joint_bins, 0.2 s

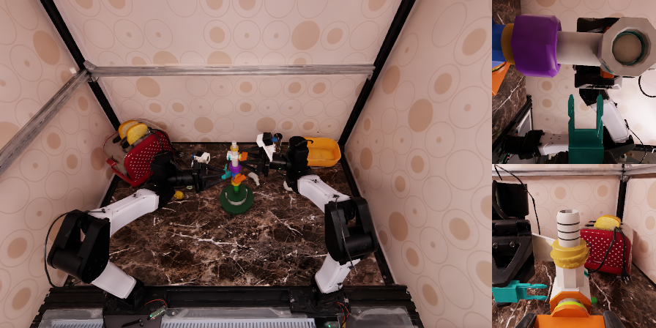R joints 18 98 66 29 -67 -2, 391 -57 289, 18 98 -1, 98 -18 -3, 45. L joints -21 91 55 29 64 -88, 328 23 271, 10 -99 -4, 8 -3 100, 20. Camera -131 -52 878, 64 -1 -77, -1 -100 1

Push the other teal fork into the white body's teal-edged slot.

128 128 128 128 128 128 98 128 133 132 131 129 126 20
